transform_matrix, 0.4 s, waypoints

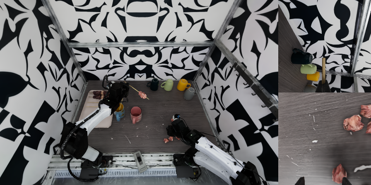R 192 -207 69, 54 16 -82, -2 -98 -21, 52. L 447 105 281, 91 -33 -25, 20 -18 96, 3. Camera -128 41 909, 62 -2 -78, -2 -100 1
right matrix: 0.839 -0.022 0.544 0.192 -0.131 -0.978 0.162 -0.207 0.528 -0.208 -0.823 0.069; gripper: 0.052
left matrix: 0.362 0.199 0.911 0.447 0.927 -0.177 -0.330 0.105 0.095 0.964 -0.248 0.281; gripper: 0.003

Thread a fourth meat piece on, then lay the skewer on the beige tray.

right matrix: 0.905 0.001 0.426 0.184 -0.004 -1.000 0.010 -0.219 0.426 -0.010 -0.904 0.051
left matrix: 0.369 0.200 0.908 0.446 0.924 -0.184 -0.335 0.105 0.100 0.962 -0.253 0.279; gripper: 0.000
